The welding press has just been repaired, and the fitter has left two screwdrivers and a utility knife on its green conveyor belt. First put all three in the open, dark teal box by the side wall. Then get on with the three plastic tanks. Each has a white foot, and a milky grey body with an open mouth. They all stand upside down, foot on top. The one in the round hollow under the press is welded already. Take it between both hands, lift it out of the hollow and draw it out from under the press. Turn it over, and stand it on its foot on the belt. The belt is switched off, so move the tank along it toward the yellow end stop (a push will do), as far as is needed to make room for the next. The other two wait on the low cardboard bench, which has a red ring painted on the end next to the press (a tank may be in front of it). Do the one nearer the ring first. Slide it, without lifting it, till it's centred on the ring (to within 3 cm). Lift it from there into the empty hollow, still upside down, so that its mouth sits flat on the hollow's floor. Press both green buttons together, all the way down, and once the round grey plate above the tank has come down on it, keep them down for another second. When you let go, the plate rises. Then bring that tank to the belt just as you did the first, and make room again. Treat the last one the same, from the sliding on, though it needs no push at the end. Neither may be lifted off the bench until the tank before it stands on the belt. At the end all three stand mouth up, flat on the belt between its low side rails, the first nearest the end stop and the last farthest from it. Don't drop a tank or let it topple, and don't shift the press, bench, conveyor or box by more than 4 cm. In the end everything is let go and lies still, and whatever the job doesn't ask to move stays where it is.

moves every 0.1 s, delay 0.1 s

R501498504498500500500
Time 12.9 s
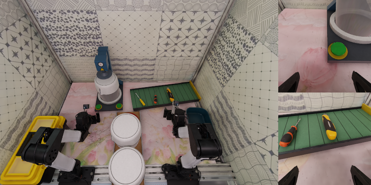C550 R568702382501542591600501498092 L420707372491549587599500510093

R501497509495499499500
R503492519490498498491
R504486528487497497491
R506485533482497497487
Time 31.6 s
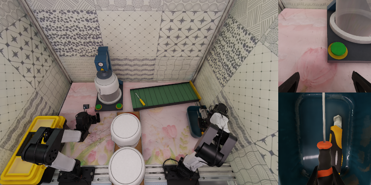C550 R615705350506596528600495497024 L420707372491549587599500510093

R490530493496500507490
R491522494497500507490
R492516496498500506514
R492514496498500506513
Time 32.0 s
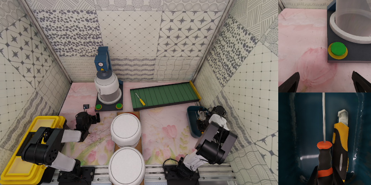C550 R614710349505596527600496498024 L420707372491549587599500510093

R492514495498500506512
R491515495497500506500
R492513495497500506500
R495509496498500504500
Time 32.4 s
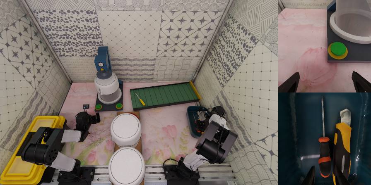C550 R613712349502596526600498498036 L420707372491549587599500510093

R497504497
R498501498
hold
hold
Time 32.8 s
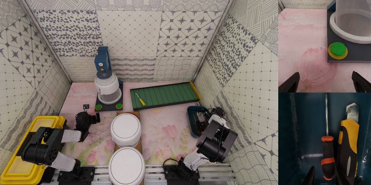C550 R612714348500597525600501498036 L420707372491549587599500510093

hold
R500486496500502500500
R500472492500504500500
R492450493500504500500
R485431497501504498500
R463441513501495498500
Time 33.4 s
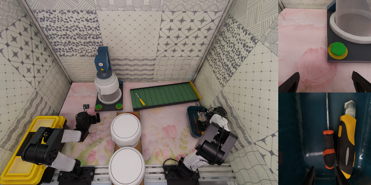C550 R611707346499597525600502495036 L420707372491549587599500510093

R442462524499487500500
R429486532496482501500
R431494534495482501500
R436494539497484499505
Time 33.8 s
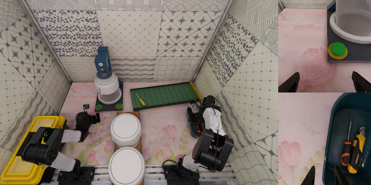C550 R593695355495596526599502513036 L420707372491549587599500510093

R439493543499485498505
R439493544500487498500
R439493545501489498500
R439494545501491498500
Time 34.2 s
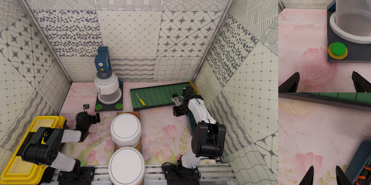C550 R570694368489597522594503535040 L420707372491549587599500510093

R438494545501493498500
R437497545501494498500
R437499544501495498500
R436504542501497498500
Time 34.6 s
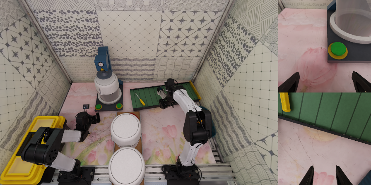C550 R547693382486597521588503547040 L420707372491549587599500510093

R436507540501498498500
R437510538
R438513537501500498500
R452511529500502497500
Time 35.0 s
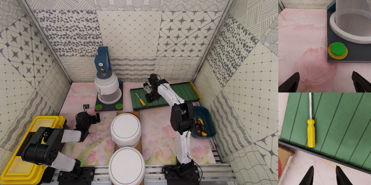C550 R524696396484596522585503552040 L420707372491549587599500510093

R464509520500502497500
R484504508499503497500
R496501502499503497500
R501499500500503497500
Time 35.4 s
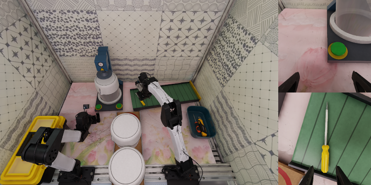C550 R512700402483596521585503553040 L420707372491549587599500510093

R500499501501502497500
R500500502501502498500
R499500503501502498500
R499500502
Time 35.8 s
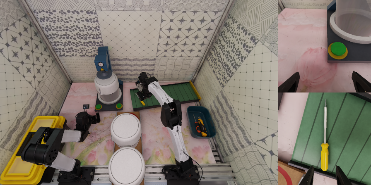C550 R513699402484597521586503552040 L420707372491549587599500510093

R498500501
R498501499
hold
hold
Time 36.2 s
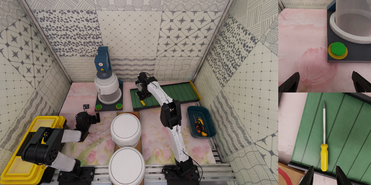C550 R512699402486597522586501551040 L420707372491549587599500510093

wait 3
R501509501
R501518501
R501525501
R501525501
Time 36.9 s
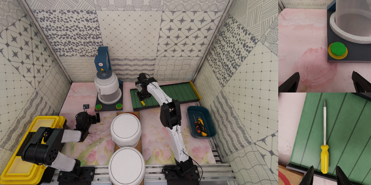C550 R513703402487597520586501551040 L420707372491549587599500510093

R500521504
R499519506504500501500
R499511506504500501492
R499503506504500501492
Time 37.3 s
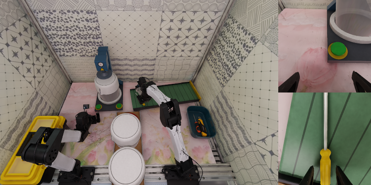C550 R513711401487597519586501551039 L420707372491549587599500510093

R499498505503500502495
R500498503
R500498501
R501498501
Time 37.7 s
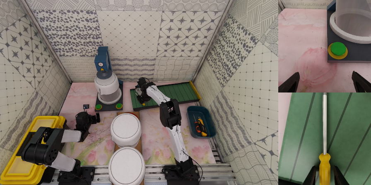C550 R512712402487597521586501551033 L420707372491549587599500510093

R501497501501500500467
R501496501501500500467
R500497499501500500484
R501497499501500500484
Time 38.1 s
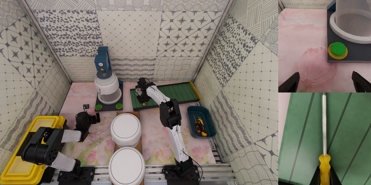C550 R513712402487597522586500551017 L420707372491549587599500510093

R501497499500500500484
R501497499
R500497499
R500497499
R500497499
R500497500
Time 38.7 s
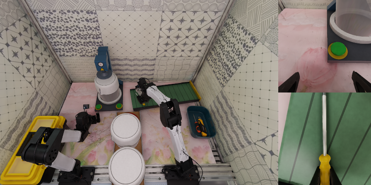C550 R513712402487597522586500551017 L420707372491549587599500510093

R500497501
R500497502
R499498503
R499498503
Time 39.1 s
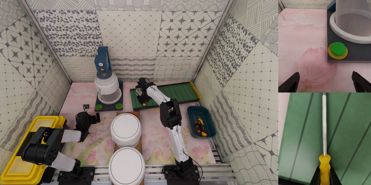C550 R513712401487597521586500551017 L420707372491549587599500510093

R499499502
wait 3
R502488496499499500490
R504476490497497499490
R519463483498496501490
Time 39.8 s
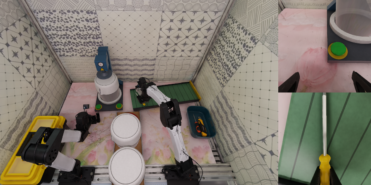C550 R513710401487597521586500551017 L420707372491549587599500510093

R532454478499496503490
R551458467498497504490
R563465464498499505490
R567478457496501504490
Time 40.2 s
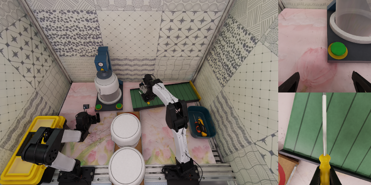C550 R524698395485597520586502552017 L420707372491549587599500510093

R564487456495501505490
R561492456495503505490
R560493456496504506490
R560494456497506507490
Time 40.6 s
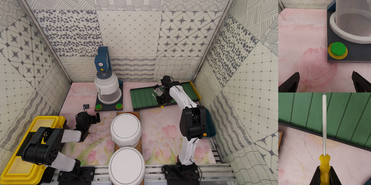C550 R548692383484597517589507545017 L420707372491549587599500510093

R559495455497507507490
R559498455498509508490
R558501454498511508490
R558503454498513508490
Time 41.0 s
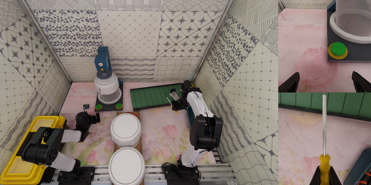C550 R571689371482596519594511531017 L420707372491549587599500510093

R557504455499514508490
R558505459502516508490
R559506461504517507490
R550516471505514504490
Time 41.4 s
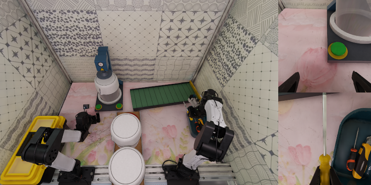C550 R595690358483595525598515509017 L420707372491549587599500510093

R540525482506510502490
R520538492504503501490
R507545499503499502490
R499545500501497503490
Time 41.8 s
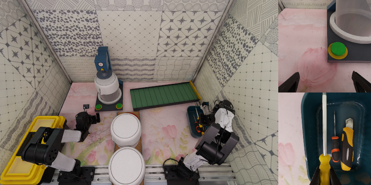C550 R608697351486595529599516496017 L420707372491549587599500510093

R497542500500498504490
R494535496499498505490
R491532493498499507490
R491524494498499506490
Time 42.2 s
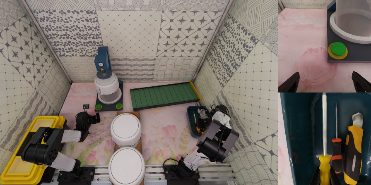C550 R608708350485595528599517497017 L420707372491549587599500510093

R491517495498499506490
R493510497499499505514
R493509497499499505513
R493509497499499505511
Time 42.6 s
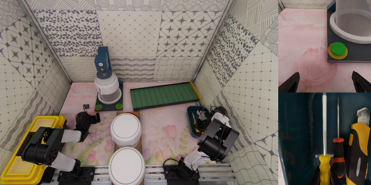C550 R608711349484595527598518496023 L420707372491549587599500510093

R492509496499499505500
R493508496499499504500
R495506496499500503500
R498503498
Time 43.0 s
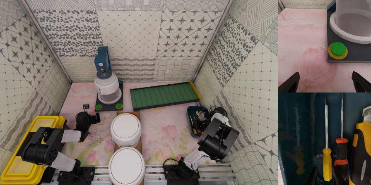C550 R606712349481595527598520497029 L420707372491549587599500510093

R499501499
hold
hold
hold
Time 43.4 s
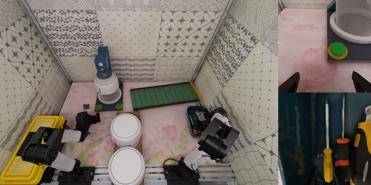C550 R606713349480594527598521497029 L420707372491549587599500510093

R493487488496500504500
R486473476491501508500
R490448481494503507500
R497425494500506503500
R485424521513509499500
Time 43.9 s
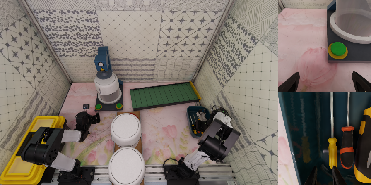C550 R605706345476595522596526494029 L420707372491549587599500510093

R467435540521512500500
R442457548523510506508
R430471554524507511508
R428478553523506516509
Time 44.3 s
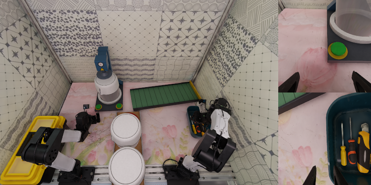C550 R594688355477589540596527494034 L420707372491549587599500510093

R428477553523505518505
R428472553523503521508 L501502499499500497500
R427468553522501523505 L503503498499499495500
R426466552520500526507 L504500505498495481491
